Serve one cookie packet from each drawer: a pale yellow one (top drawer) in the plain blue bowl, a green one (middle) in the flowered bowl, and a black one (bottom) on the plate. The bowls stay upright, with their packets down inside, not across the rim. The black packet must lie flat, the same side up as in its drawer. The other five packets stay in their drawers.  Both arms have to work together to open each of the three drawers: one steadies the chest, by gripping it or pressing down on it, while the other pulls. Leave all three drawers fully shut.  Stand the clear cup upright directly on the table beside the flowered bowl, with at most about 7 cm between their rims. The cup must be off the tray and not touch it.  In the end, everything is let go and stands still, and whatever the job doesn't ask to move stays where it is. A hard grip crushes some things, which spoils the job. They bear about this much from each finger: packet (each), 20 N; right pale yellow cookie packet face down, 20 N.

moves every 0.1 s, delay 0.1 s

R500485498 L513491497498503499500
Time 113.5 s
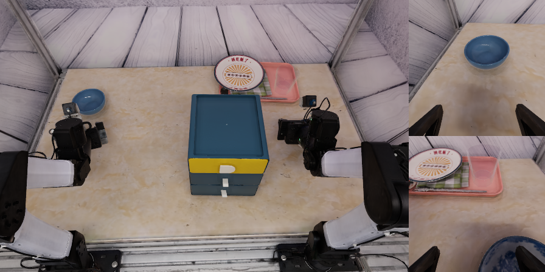C555 R574669382500547588600503499087 L404667377469542585595508531086

R500471495 L527483495495507498500
R499458491499501500500 L543469492492511497500
R498450491498502500500 L552459492491513496500
R493452480494502500480 L555459489488514496466
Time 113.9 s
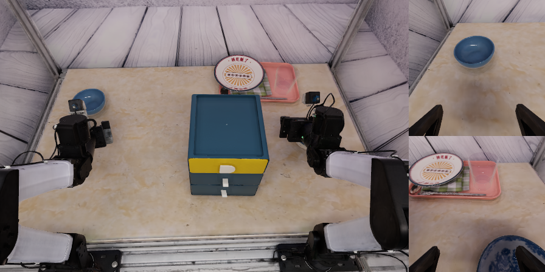C555 R574661380500546589600502499087 L413661376477545586597507523086

R488457468489503500480 L555468483484514497466
R483459456487503500489 L553474478480513498482
R483460450486503500500 L552474476480513499500
R483464445486503500500 L550470475481513500500
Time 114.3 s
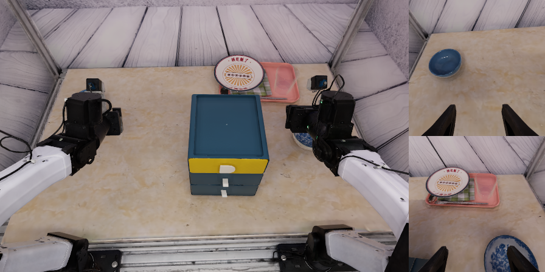C555 R569642373500547588600502499067 L433646375494553585600505504053

R483469442485503500500 L548467474482513500500
R481472439486502499500 L548467474482513501500
R481473438488502499500 L548470474481513502500
R484479443490503498500 L542480475482511503500
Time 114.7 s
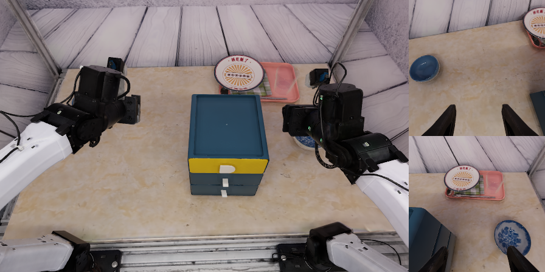C555 R559627357496554584600503503067 L451630371508562578599504486053

R489484450492504498500 L535486475483510504500
R494488456493505497500 L530489476484509504500
R502492469495507497500 L519493481488506504500
R501490471498507498500 L521492482489506503500
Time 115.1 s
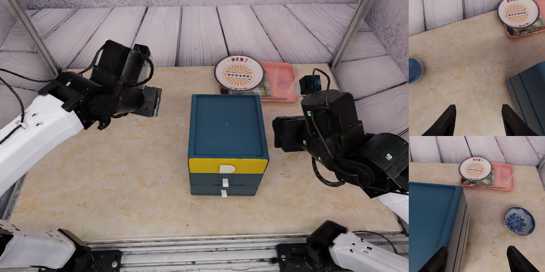C555 R549621343491559580600502509067 L466623367517572568596503473053

R497490471499506498500 L525493480489507503500
R489487466501504498500 L535488481489509503500
R498488476501506499500 L526492484491507502500
R499493479502508498500 L524496483491507503500
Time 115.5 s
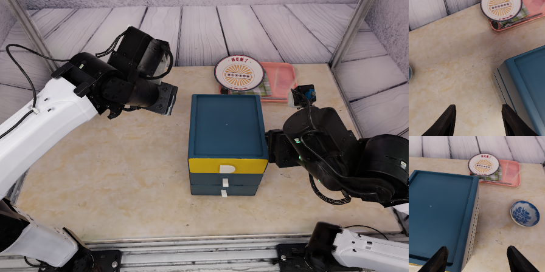C555 R542618332487560579599503514067 L477620363521577560593502464053

R498496478504509498500 L526500481490508504500
R491494476505506499500 L530499482491509504500
R491498479506508499500 L535501480490510504500
R492500483508509500500 L533504479489510505500
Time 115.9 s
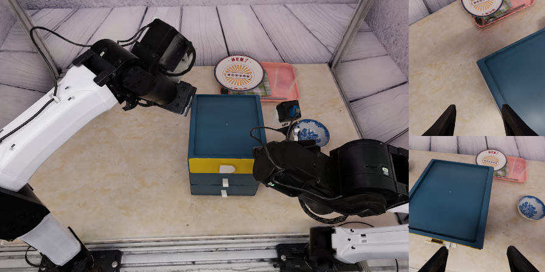C555 R535619323488561578599500515067 L487619360525582552589501455053

R488506483509509500500 L529504482491508505500
R486508486511509502500 L522506483492507505500
R484510488512508502500 L515506484492506505500
R483514490513508502500 L512504487493505504500
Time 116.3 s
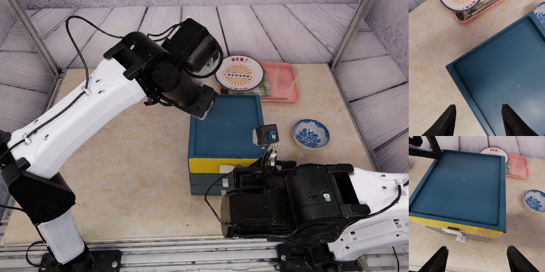C555 R526624316491558581599499512067 L498620356527586543584501446053

R484516493513507501500 L511503489495504504500
R487514496512506500500 L508504489495504504500
R490509498511504501500 L507504490496503504500
R494502500509503501500 L503502492497502503500
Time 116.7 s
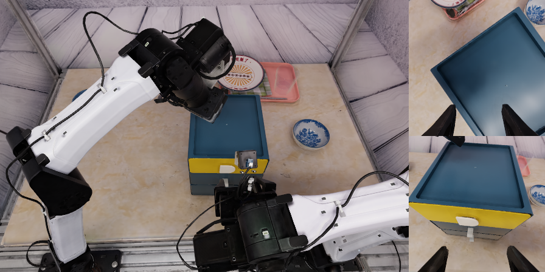C555 R518633312495552585600499506067 L503621354527588538582500442053

R495500500509502501500 L502502492497502503500
R496500501509501499500 L502502493497502503500
R496500500508500498500 L504501494498502502500
R497500501508500497500 L503502494498502502500
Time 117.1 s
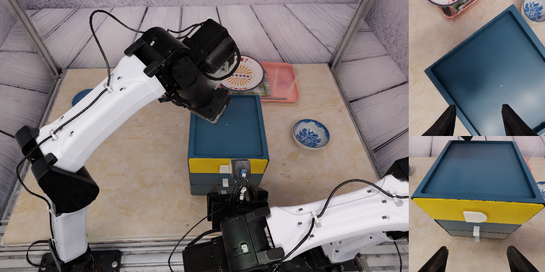C555 R515636311496549587600502503067 L505621354527589536581500441053

R498499501508500497500 L502503493498502503500
R498499501508500497500 L502502494498502502500
R499498501507499497500 L503501495498502502500
R499498501507499496500 L502501495498502502500
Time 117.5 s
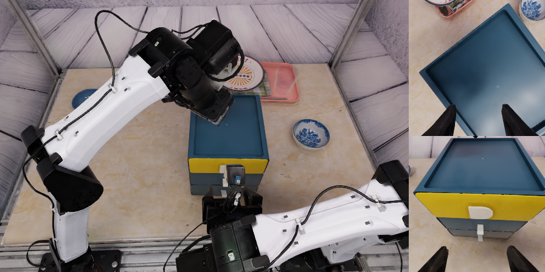C555 R513638310497548588600503502067 L506621353527590535580499440053

R501496502507499496500 L501501495498502502500
R502495503507499495500 L499502495498502503500
R503493503506499496500 L499501495499502502500
R504492503506498496500 L499501496
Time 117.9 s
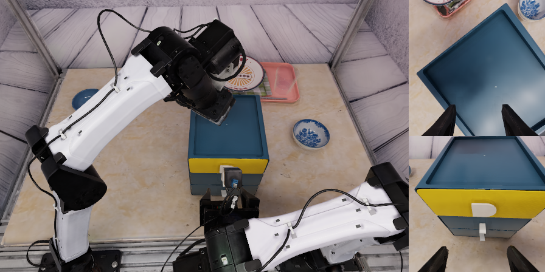C555 R512640309498547588600503501067 L507621353527590534580499440053

R504492503506498496500 L499501496
R504492503506498495500 L499501496
R505493503505499495500 L498501497
R505495502504499495500
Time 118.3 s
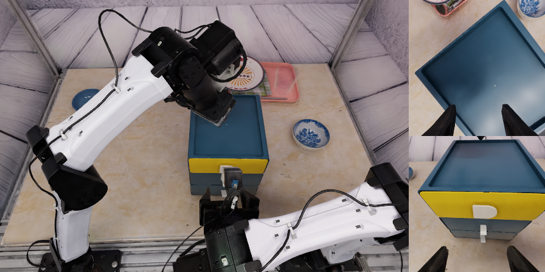C555 R512639310497545589600503502067 L507622352527590533579500439053

R504497501502499496500
R503498501
hold
hold
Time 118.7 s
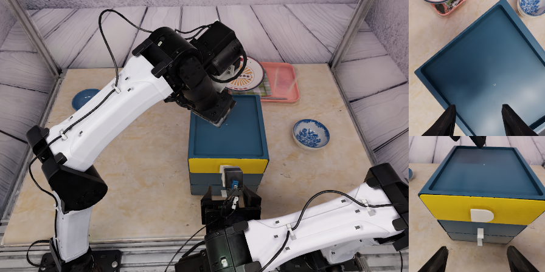C555 R513637310497542591600500503067 L507622352526591533579500438053

hold
hold
R502503510501502500500 L500505500
R503506519503503500500 L500509501
R503508526505504502500 L501512501
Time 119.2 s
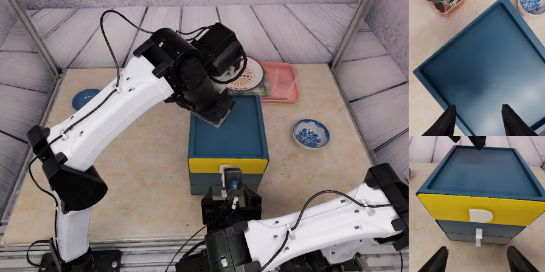C555 R513638311499541591600497502067 L506624351525591532579500438053

R500506527506504504500 L503506502502499497500
R496501522504502506500 L503500503504499495500
R494498518503500506500 L504498504504499494500
R493496515502499506500 L504500504504500495500
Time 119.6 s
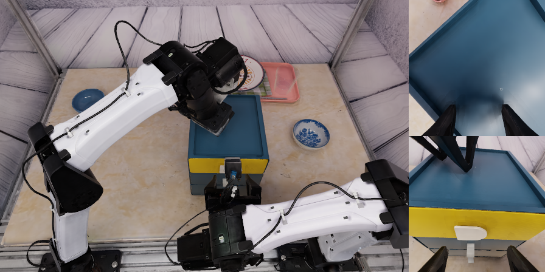C555 R516642319505537593600494497067 L506631351522593530579501438053

R493495514501499506500 L505502504504499495500
R493496510501499506495 L505506504503499496500
R493496506501499506495 L505511504502499497500
R493496503501499505494 L505511504
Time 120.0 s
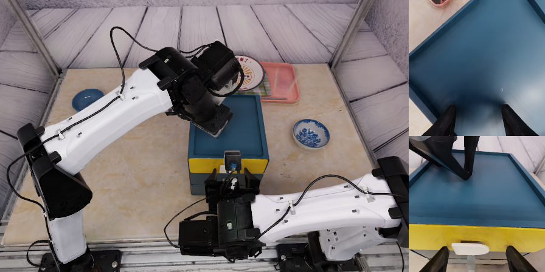C555 R516641323504536593600495498063 L506631351525591532579500438053

R494496502501500505494 L504511504
R496496502501500505494 L504511503
R496496502501501505494 L503511502
R497496502500501505494 L502511502
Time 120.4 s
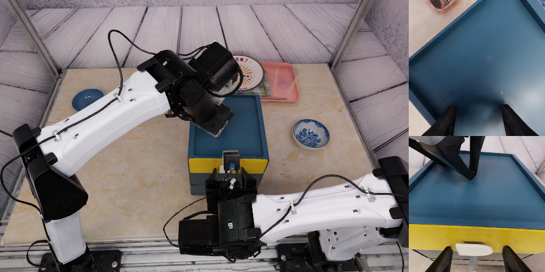C555 R515641323503536593600495499055 L507631352527590534579500438053

R498497501500501504494 L502511501
R498497500500500503494 L501511501
R498497500500500502494 L500511500
R499498500500500502494 L500511500498499502500
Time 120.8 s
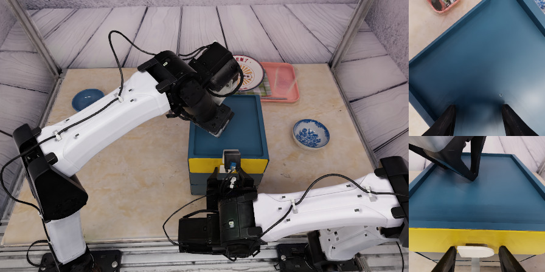C555 R514641324503536593600498498046 L507631352528589535579500438053

R499499500500500501494 L499511500498499502500
R499499500500500501494 L499511499498500502500
R500499500500500500494 L499511499497500502500
R500499500500500500494 L499511499497500503500
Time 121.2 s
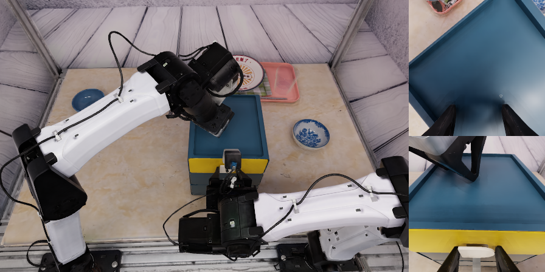C555 R514641324502536593600500498038 L507631352528589536579500438053

R500499500500500499494 L499511499497500503500
R500499500500500499495 L499511499497500503500
R501499500500500499495 L499511499497500503500
R500499485494498499507 L499511499497500503500
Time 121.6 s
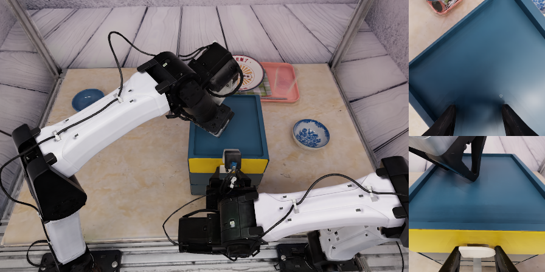C555 R514641324502536593600500498037 L507631352528589536579500438053

R500500469488497499500 L499511499497500503500
R502500471489497499500 L499511499497500503500
R502500466486497499500 L499511499497500503500
R501500462484497499500 L498511499497500503500
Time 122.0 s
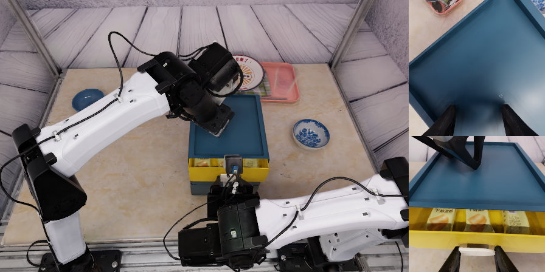C555 R514641317500545589600500501037 L507631353528589536579500438053

R501500465485497499500 L498511499497500503500
R501501463483497499500 L498511498497500503500
R501501462481498498500 L499511498497500503500
R500501458478498498500 L498510498497500503500
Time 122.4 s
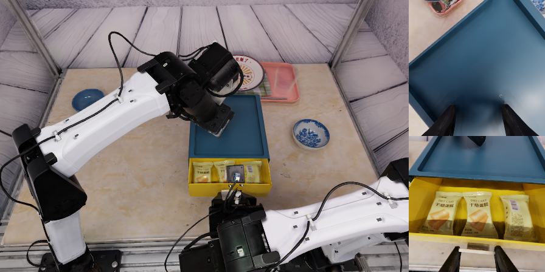C555 R514640306496560580600500505037 L507631353528589536579500438053

R500501457477498498500 L498511498497500503500
R501503462479498498500 L498511498497500503500
R501503466482498498500 L498511497496500503500
R501504477487499498526 L498499497496500503500
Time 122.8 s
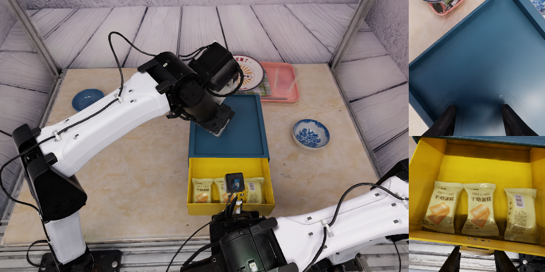C555 R514640295494575566600500509037 L507631353528589537579500439053

R501504484492500498526 L498486497496500503500
R505506488500495499515 L498475497497499502500
R508508487506489500500 L496463497
R510508488511485502500 L494458487500492497500
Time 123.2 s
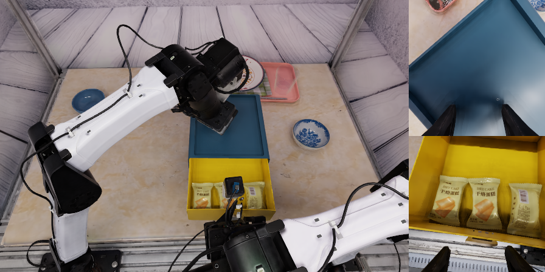C555 R513639290491578562599502513062 L509630353526591533579500438053

R509505492515484505500 L494459477500485494500
R505503494515485507500 L495475463498481494500
R503502495515486507500 L497484458498478494500
R501502497512489506500 L495484466500479493500
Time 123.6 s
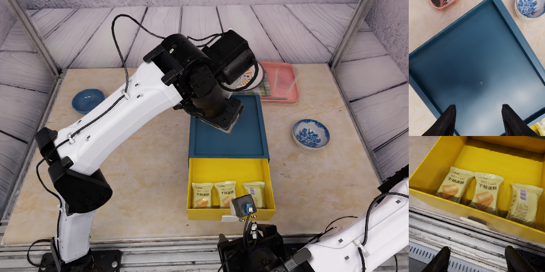C555 R516640287476569568595502531062 L511624345525592532584496446053

R502502496513488506500 L494477469502479491500
R503502495515486507500 L494474472503478490500
R504503494516485507500 L496476467502477490500
R504502494515485507500 L497480462501477490500
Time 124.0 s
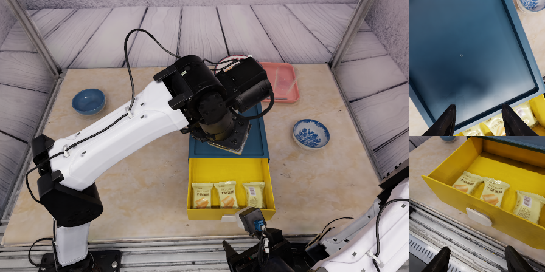C555 R518639284461558572589503546062 L513625333522592532591492460053

R502501496512489506500 L495482469501479491500
R502501497511490506500 L493482472501479491500
R502502498510491505500 L492481476502480491500
R503503498510491504500 L491481477502481491500
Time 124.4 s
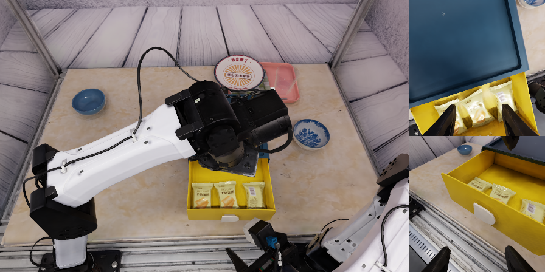C555 R518639283448546572581502558062 L516626320520593532596488475053

R503502498509492504500 L492481479503483492500
R503503499507495503500 L491480489503486493500
R503503500504497501500 L490480493504488493500
R503503502503499500500 L491481495504490493500
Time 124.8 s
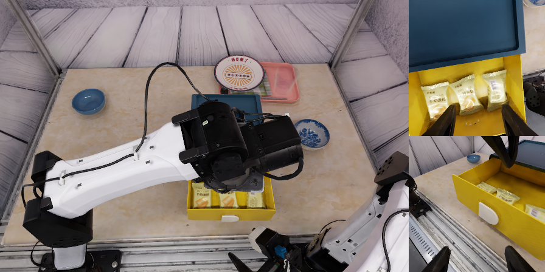C555 R519639281440539570577502564062 L517627312520593532598484487053

R503504503503499499500 L491481495504491494500
R503505503503499498500 L492480494504492494500
R504505502503499498500 L492479496504493494500
R503504501502500498500 L492480497505493494500
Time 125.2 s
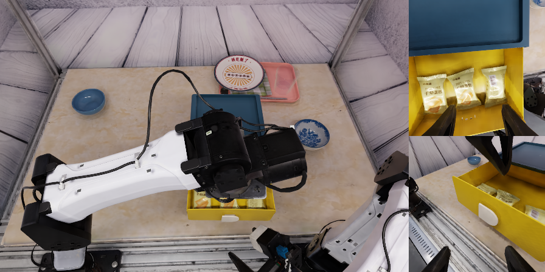C555 R519639282440538570576501565062 L517627308519593533598483493053

R502503501 L492480497505493494500
R501502501 L492480498505494494500
R501502501 L491481502504495495500
L490481505504496496500
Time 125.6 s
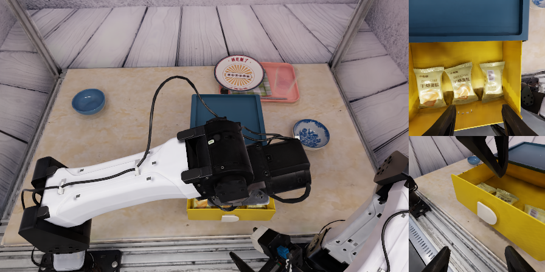C555 R519639282440538570576501565062 L518627306519592534598481497053

L490480506505497496500
L490480506505497496500
L490480506505497496500
L491482505504498496500
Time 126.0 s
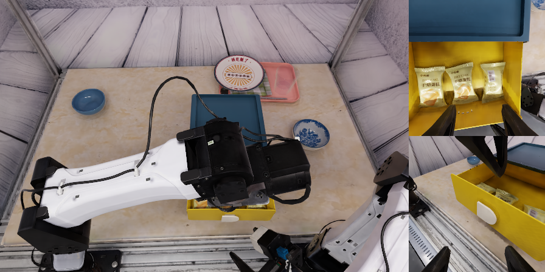C555 R519639282440537571576500565062 L517627306519592535598480498053

L494486503503499497500
L498492502
hold
L503501499
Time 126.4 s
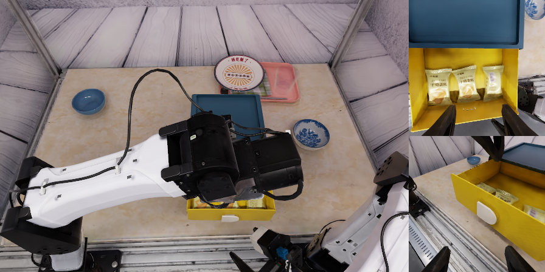C555 R519639282440537571576500565062 L515622307521590539597478499053

L503502499
L503502499
L503502499
L503502499
L502503499
